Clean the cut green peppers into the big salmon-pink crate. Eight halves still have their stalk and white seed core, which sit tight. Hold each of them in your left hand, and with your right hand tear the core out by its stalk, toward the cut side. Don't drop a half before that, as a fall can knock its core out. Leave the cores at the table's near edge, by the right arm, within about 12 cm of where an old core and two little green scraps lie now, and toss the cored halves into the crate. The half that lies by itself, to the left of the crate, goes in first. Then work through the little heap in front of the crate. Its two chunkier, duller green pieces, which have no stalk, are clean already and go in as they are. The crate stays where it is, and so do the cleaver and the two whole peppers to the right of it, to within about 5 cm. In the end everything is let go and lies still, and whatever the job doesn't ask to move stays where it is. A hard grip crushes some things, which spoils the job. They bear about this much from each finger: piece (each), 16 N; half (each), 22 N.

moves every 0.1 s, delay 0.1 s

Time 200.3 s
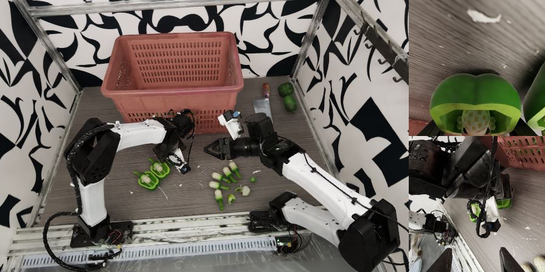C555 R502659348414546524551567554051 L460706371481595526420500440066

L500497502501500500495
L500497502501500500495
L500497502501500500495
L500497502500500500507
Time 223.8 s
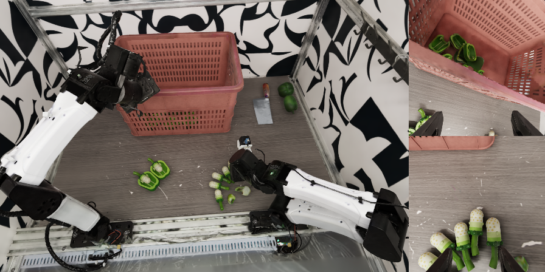C555 R529689349480576561598511517051 L453628380511572568583456533075

R471479500495481512500 L495525474491492505500
R469475502495481514500 L496535471487491507500
R466474502496479515500 L494542472486491508500
R465475500496478515500 L492544476487490509500
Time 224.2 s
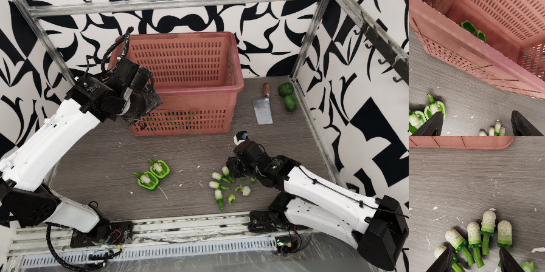C555 R525686350469578554595519527051 L454635372506578562583461541075

R466474500496478516500 L492548479487490509500
R470476500498482514500 L494537484490492507500
R469474500499482515500 L495538487490492507500
R469473500499481516500 L495542488490492508500
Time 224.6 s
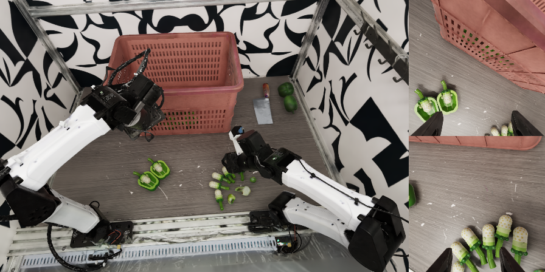C555 R519683350456578544588529538051 L453647366496585553581471552075

R469470502499481517500 L496550486488492510500
R472471502500483515500 L497542488490494509500
R471471500501482516500 L497540488490494508500
R471470500501481516500 L495541487490493508500
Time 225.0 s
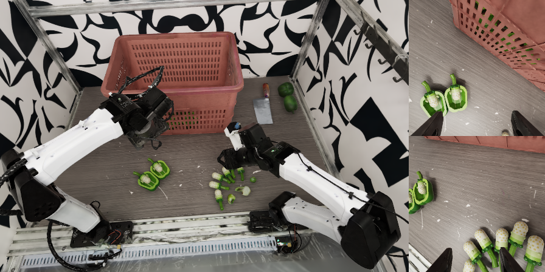C555 R515679351445576535581537545051 L452659362488589544579482559075

R470468502500481517500 L495547485489493509500
R473470501501483516500 L496540487490494508500
R473469500501483517500 L497541488490494508500
R474469499501482517500 L496542488490493508500
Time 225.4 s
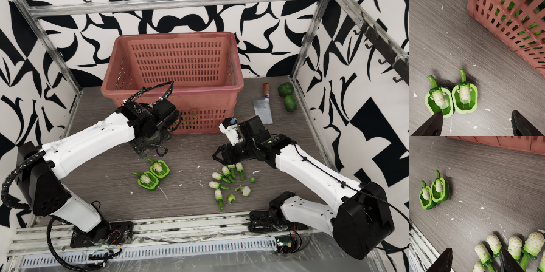C555 R510677352436573525573546551051 L452670360480591535576491565075

R472465501501481519500 L495549485488493509500
R475468500502483517500 L495541486489494508500
R476469498502483517500 L493539490491496505500
R477469497501483517500 L492536494494498503500
